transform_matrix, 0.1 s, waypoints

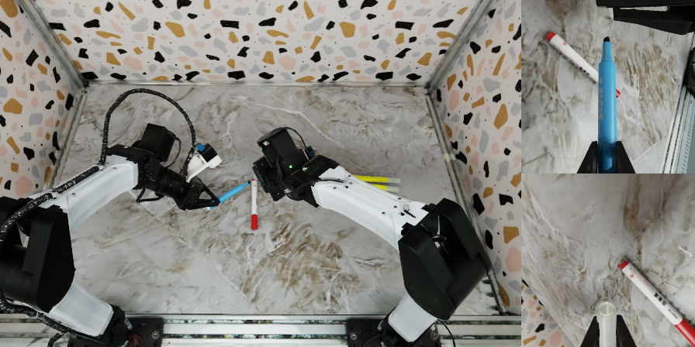R 356 -15 103, 46 37 -81, -66 -47 -59, 14. L 287 100 102, -6 -75 -66, -67 -46 58, 14. Camera -27 -9 819, 47 0 -88, 0 -100 0
right matrix: 0.592 -0.663 0.458 0.356 -0.805 -0.466 0.367 -0.015 -0.030 -0.586 -0.810 0.103; gripper: 0.014
left matrix: 0.738 -0.672 -0.063 0.287 -0.483 -0.460 -0.745 0.100 0.472 0.580 -0.664 0.102; gripper: 0.014

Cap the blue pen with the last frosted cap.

right matrix: 0.600 -0.662 0.450 0.347 -0.799 -0.469 0.375 -0.005 -0.037 -0.585 -0.810 0.103; gripper: 0.000
left matrix: 0.737 -0.673 -0.062 0.287 -0.482 -0.460 -0.746 0.101 0.473 0.580 -0.664 0.102; gripper: 0.000
